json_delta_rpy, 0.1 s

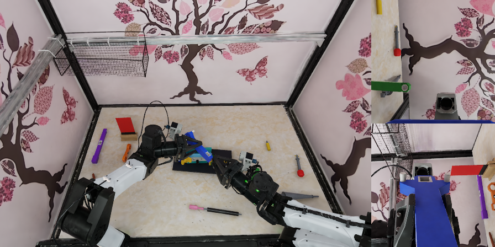R 244 -54 225, 74 67 -2, -3 1 -100, 41. L 312 10 229, 19 -97 -16, -1 -16 99, 30. Camera -126 64 894, 64 -1 -77, -3 -100 0

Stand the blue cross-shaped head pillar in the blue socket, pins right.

{"right": {"position": {"x": 6.5, "y": 0.2, "z": 4.6}, "rotation": {"roll": -3.6, "pitch": 0.1, "yaw": 1.7}}, "left": {"position": {"x": 1.9, "y": 8.3, "z": -4.6}, "rotation": {"roll": 1.7, "pitch": -3.4, "yaw": -1.5}, "grip": 0.00}}
